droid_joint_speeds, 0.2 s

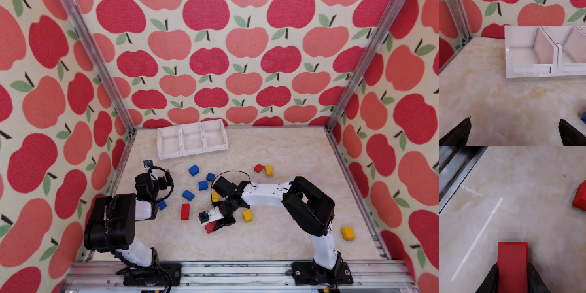R joints 53 116 70 -26 -34 -58, 172 87 23, -30 53 -79, 89 46 -2, 31. L joints 7 92 22 49 2 -2, 392 344 84, 93 7 -37, 9 -100 4, 94. Camera -126 43 883, 64 2 -77, 0 -100 -2

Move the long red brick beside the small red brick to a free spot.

[0.00, 0.00, -0.03, 0.06, 0.00, 0.03, 0.80, 0.00, 0.00, 0.00, 0.00, 0.00, 0.00, 0.00]
